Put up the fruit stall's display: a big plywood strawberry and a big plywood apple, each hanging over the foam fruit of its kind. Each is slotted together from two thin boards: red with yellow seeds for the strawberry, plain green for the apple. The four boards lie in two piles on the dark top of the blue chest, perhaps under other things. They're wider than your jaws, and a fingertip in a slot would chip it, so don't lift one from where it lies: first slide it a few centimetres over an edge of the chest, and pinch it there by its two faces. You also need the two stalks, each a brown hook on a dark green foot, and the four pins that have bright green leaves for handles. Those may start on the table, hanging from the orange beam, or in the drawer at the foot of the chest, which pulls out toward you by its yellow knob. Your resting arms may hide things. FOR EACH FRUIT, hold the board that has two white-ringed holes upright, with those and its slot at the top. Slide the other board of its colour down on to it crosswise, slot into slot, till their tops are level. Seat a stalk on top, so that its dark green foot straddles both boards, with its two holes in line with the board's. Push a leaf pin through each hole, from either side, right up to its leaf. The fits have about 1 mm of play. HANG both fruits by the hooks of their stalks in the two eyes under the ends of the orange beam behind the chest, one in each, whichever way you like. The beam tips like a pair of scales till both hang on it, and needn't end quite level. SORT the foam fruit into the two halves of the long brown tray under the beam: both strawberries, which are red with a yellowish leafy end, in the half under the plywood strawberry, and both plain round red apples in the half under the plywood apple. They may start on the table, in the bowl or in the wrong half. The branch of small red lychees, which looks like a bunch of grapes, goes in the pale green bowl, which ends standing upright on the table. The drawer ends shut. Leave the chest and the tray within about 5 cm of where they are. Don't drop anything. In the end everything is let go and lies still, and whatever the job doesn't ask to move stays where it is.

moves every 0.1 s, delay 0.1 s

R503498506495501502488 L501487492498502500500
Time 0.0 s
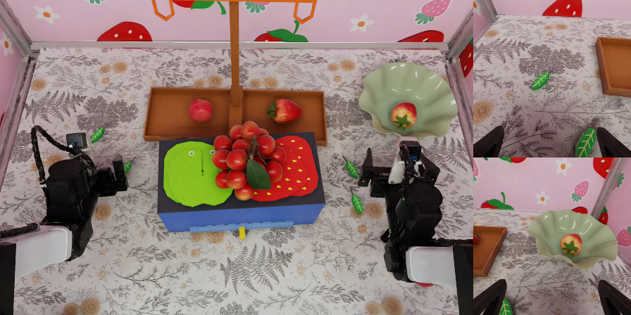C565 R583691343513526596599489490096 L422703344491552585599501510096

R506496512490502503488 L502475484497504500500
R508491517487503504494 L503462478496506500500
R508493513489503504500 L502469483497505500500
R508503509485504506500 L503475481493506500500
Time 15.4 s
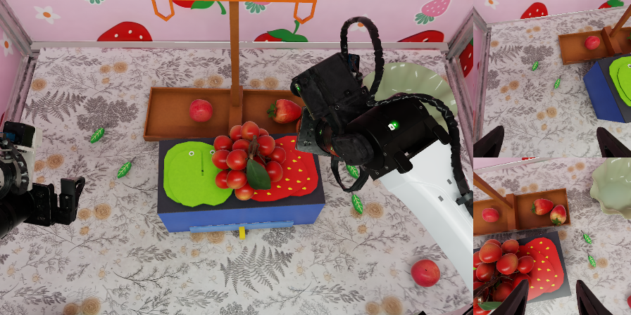C565 R534647327502585553599506486051 L424654313511570570599501483096

R483479473515508496500
R492484485513509497500
R487487492514509498500
R480490497516508497500
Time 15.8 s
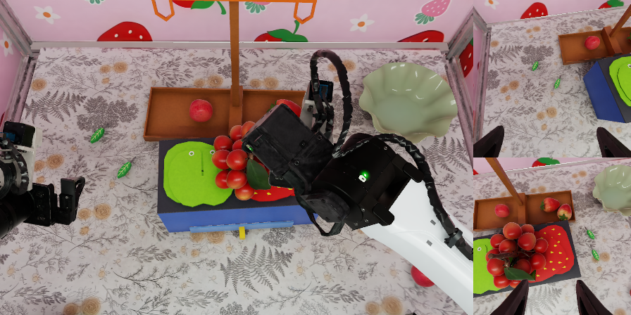C565 R527644318507579561599503485051 L424654313511570570599501483096

R471493498517507497500
R476494498515506498500
R482493503514507499500
R486490506514507500500
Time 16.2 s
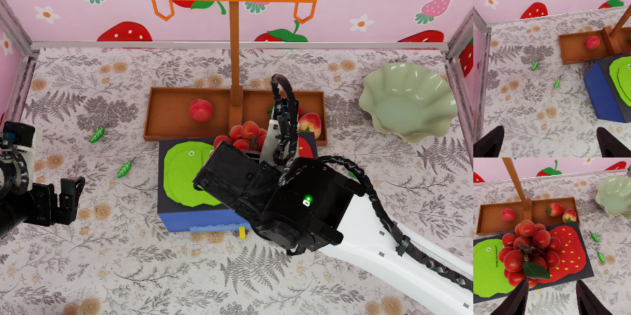C565 R516646316511572569599499485051 L424654313511570570599501483096

R486490506513506500500
R487493504511504500500
R491492504510504500500
R494491504510503501500
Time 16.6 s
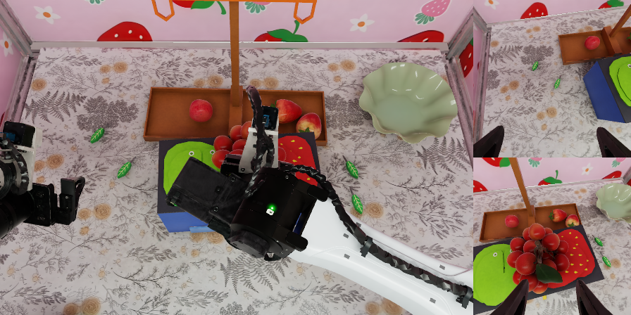C565 R511647316514567573598498483051 L424654313511570570599501483096

R494490505509503501500
R494490504509503501500
R493492505508503501500
R493493504508503501500
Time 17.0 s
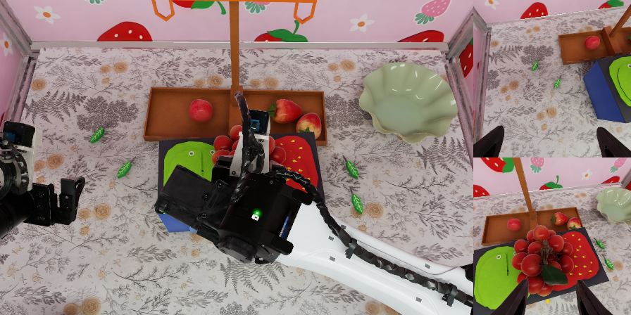C565 R508647316515564576598498482051 L424654313511570570599501483096

R496491504507502501500
R498490504506502501500
R500489504506502502500
R501489504506502502500
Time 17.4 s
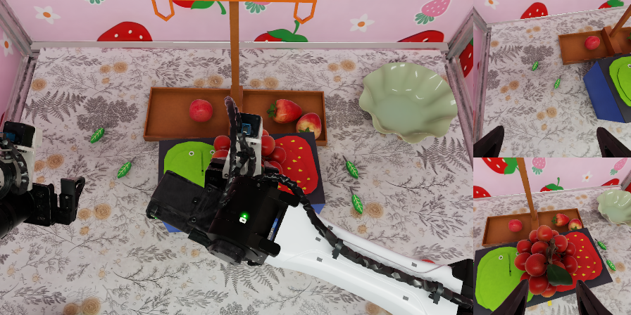C565 R506647317516562577598498482051 L424654313511570570599501483096

R502490503505502502500
R502491503505502502500
R501492502504502502500
R501493502503501501500
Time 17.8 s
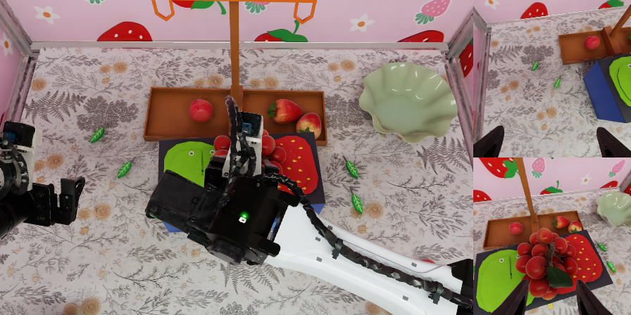C565 R507646317517560578598498480051 L424654313511570570599501483096

R501494501
R501497500
hold
hold
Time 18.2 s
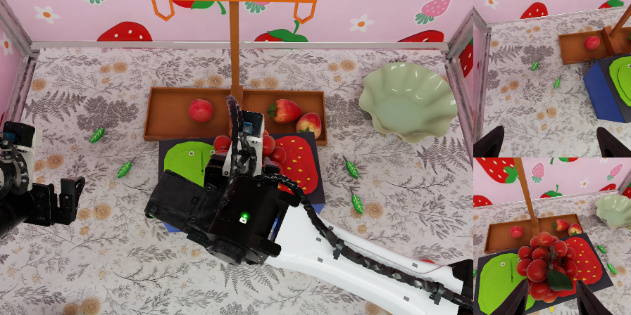C565 R507645318517559579598499480051 L424654313511570570599501483096

hold
R502505511
R504510520
R504512520
R506514520
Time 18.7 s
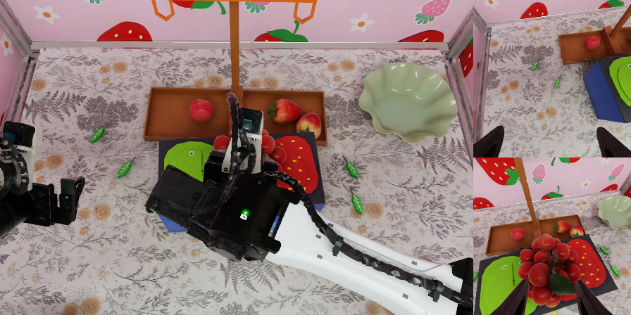C565 R507646320517558580598500479051 L424654313511570570599501483096

R502512517
R502512515498497501500
R502510513498498501500
R501510510498497501500
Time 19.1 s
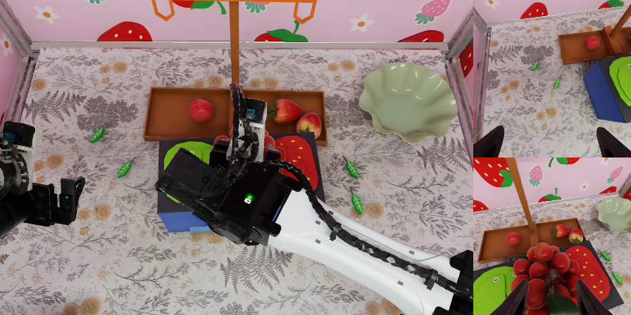C565 R509650327519557580597499478051 L424654313511570570599501483096

R500509507497497501500
R500511507497497501500
R501510507497497501500
R501511507497498501500
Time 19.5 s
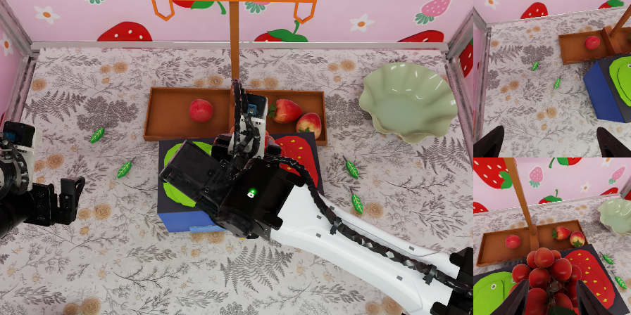C565 R509651329518556581598500478051 L424654313511570570599501483096

R501510506496498501500
R500507504497497501500
R500508502496497501500
R500508500496497500500
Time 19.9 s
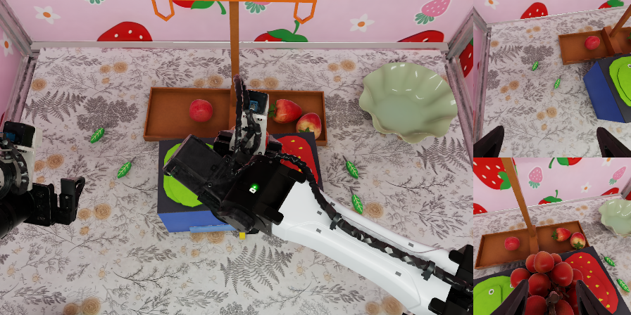C565 R509652331518556581598500478051 L424654313511570570599501483096

R501507499496498501500
R501506499496498501495
R501506499496498501495
R501505499497498500490
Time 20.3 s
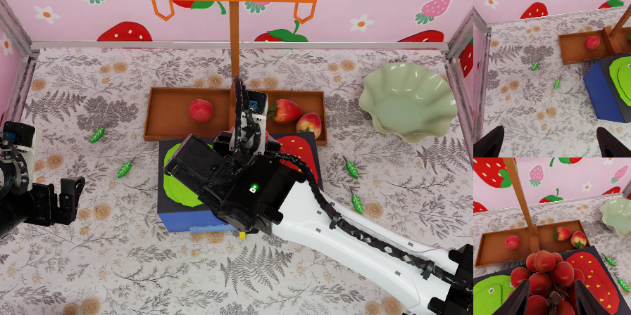C565 R509653331517557580598500479047 L424654313511570570599501483096

R500503499498499500490
R500501499499499500490
R500500500500500500490
R500500500500500500490
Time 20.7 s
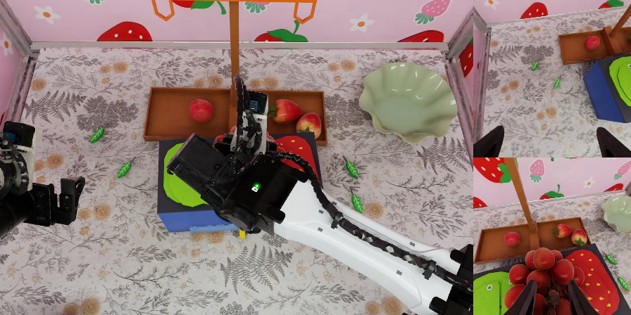C565 R509654331516559579598499480033 L424654313511570570599501483096

R500500500501500500490
R500500500501500500490
R501499500500500500490
R500499501500500500490
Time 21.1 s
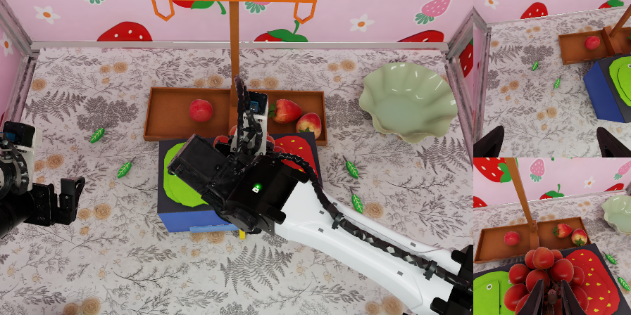C565 R509654331516559579598500480017 L424654313511570570599501483096

R500499501500500500492
R500499501500500500493
R500499501500500500494
R500498501500500500495
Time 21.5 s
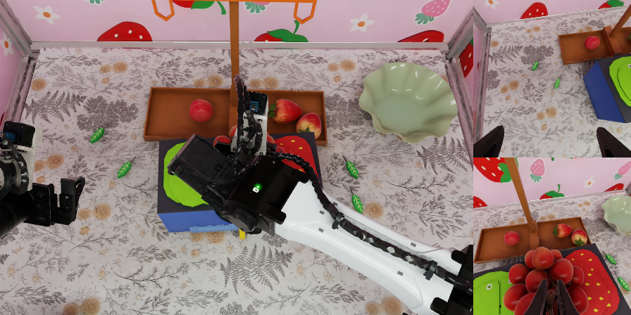C565 R509654331516559579598499480011 L424654313511570570599501483096

R500499501500500500495
R500499500501500500495
R499499500500500501505
hold
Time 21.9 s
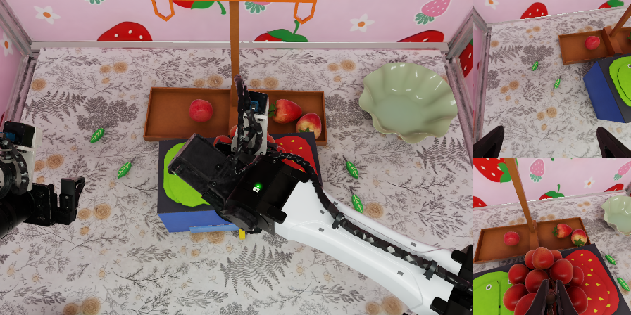C565 R509654331516559579598499481010 L424654313511570570599501483096

hold
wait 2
R499484500
R500469500
R506456502
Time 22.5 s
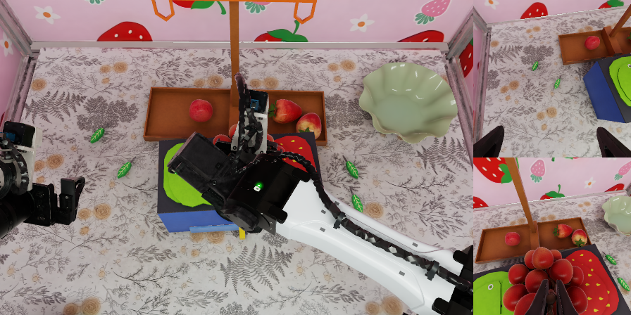C565 R509651331515559580598501481010 L424654313511570570599501483096

R514457504498502497500
R528481509495503493500
R536502514493503492500
R542517516491503491500
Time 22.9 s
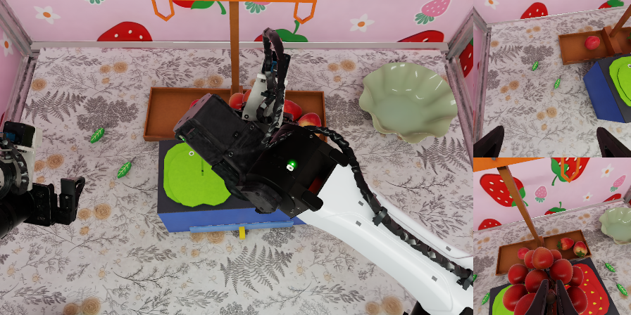C565 R513634334514557581597509478010 L424654313511570570599501483096

R530513510493501494500
R527505509496500497500
R529503511497500499500
R534505515497500499500
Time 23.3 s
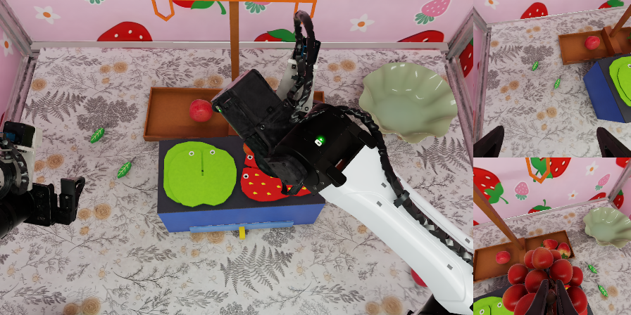C565 R526637339520561576596501473010 L424654313511570570599501483096

R526504514
R523504515499500500500
R522506517
R529508520498500501500
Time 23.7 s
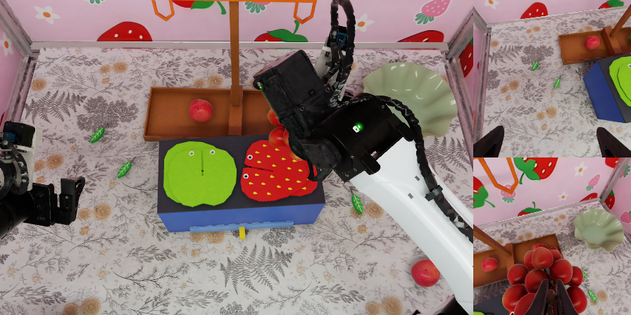C565 R537637344523563575595501470010 L424654313511570570599501483096

R523506516
R520504517
R521507518500498500500
R527509522
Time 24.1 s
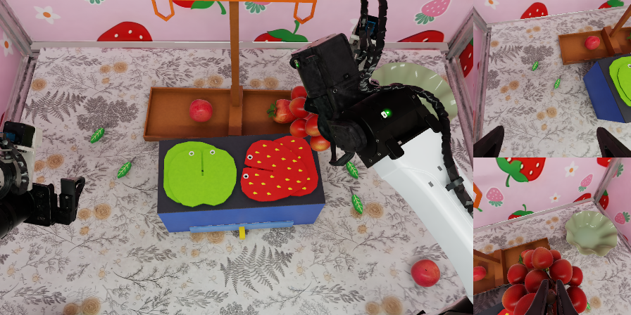C565 R548638349525564573595500467010 L424654313511570570599501483096

R522507519
R519507519502498500500
R520507521503497501500
R526509525503498501500
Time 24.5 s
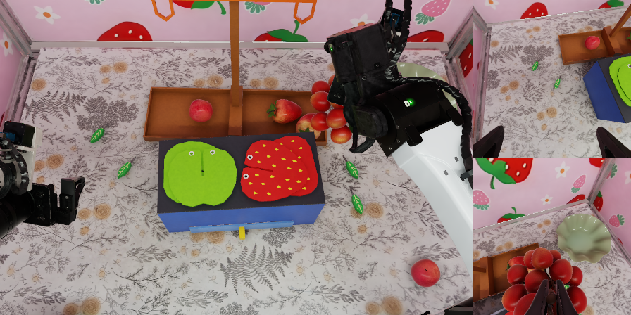C565 R557641354527565571594499466010 L424654313511570570599501483096

R521506521503498501500
R518506522504497500500
R518509524504496500500
R525512527503497500500
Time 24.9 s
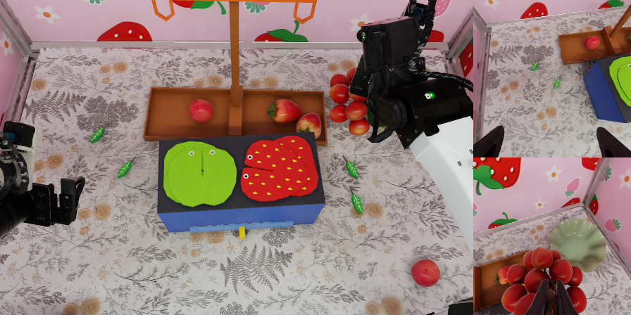C565 R567644359528564572593499464010 L424654313511570570599501483096

R521508523503498500500
R519510526503498500500
R519516529502497500500
R524522533501497499500
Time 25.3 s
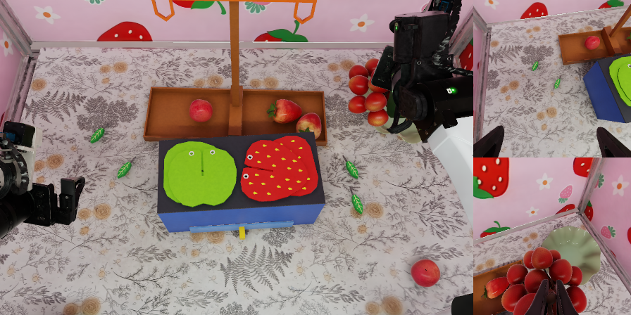C565 R577644365529561573593500463010 L424654313511570570599501483096

R520520526
R519518526502497499500
R520516528503497500500
R525517533503497500500
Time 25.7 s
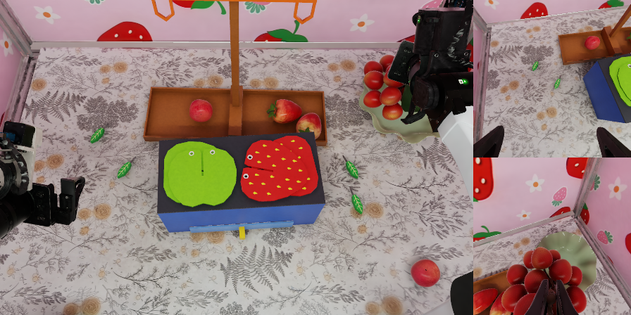C565 R586647370530561573593499462010 L424654313511570570599501483096

R521517528502498500500
R520517528503497500500
R520512529505497500500
R524514533506497500500
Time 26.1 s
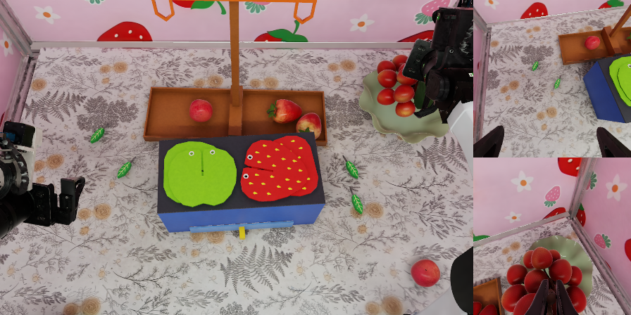C565 R596654376531562572592498461010 L424654313511570570599501483096

R519512528505498499500
R512520524505497499500
R505524521506496500500
R502528519506497500500
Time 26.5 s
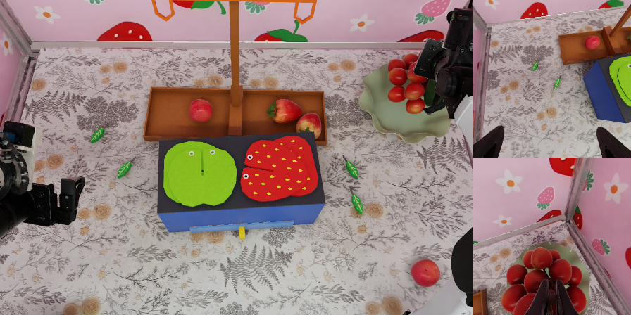C565 R603659380533560573592498460010 L424654313511570570599501483096

R500542515503497500500
R500546513502498500500
R499540511503498500500
R498534511504498500500
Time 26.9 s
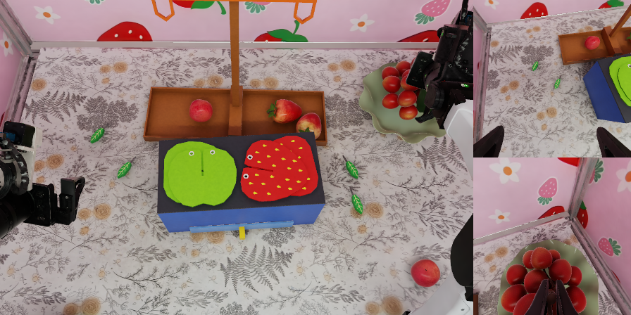C565 R603672382532562572592498461010 L424654313511570570599501483096

R498528511505498500500
R498525511505498500500
R498524510504498500500
R498522509503498501500
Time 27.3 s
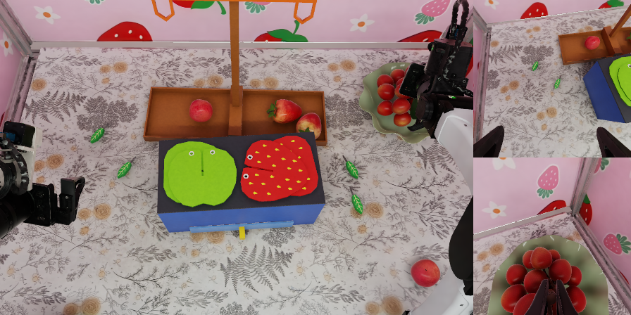C565 R603678382532560573592498461010 L424654313511570570599501483096

R498520507503498501500
R498518507
R499519506
R498519506
